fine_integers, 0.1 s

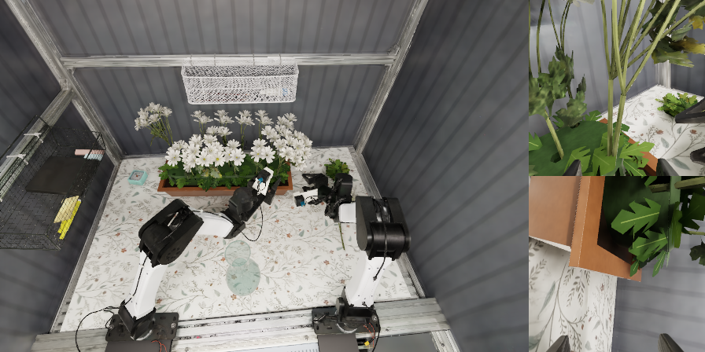R 469 -233 101, 77 54 -33, 33 10 94, 55. L 441 -99 170, 81 -59 3, -58 -80 -12, 45. Camera -123 -39 880, 63 -3 -78, -3 -100 2
46879,-23322,10108,11320,19218,14482,5504,44099,-9888,16955,18241,-7261,19631,4517

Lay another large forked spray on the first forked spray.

48840,-20484,9289,8483,19360,15212,5460,45565,-11514,18785,17785,-7754,21235,4548
